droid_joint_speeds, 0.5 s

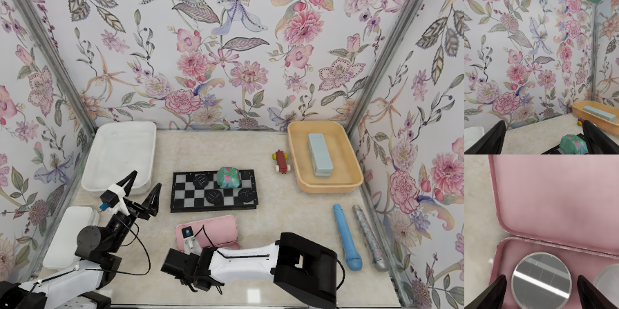R joints 76 106 63 -28 23 48, 160 51 29, 46 18 -87, 39 -92 1, 76. L joints -17 64 9 78 9 -5, 292 182 277, 82 -43 37, -47 -88 1, 82. Camera -128 -48 898, 64 -1 -77, 0 -100 1

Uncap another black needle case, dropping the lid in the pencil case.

[0.00, 0.00, -0.01, 0.01, 0.00, 0.00, 0.19, 0.00, 0.00, 0.00, 0.00, 0.00, 0.00, 0.12]
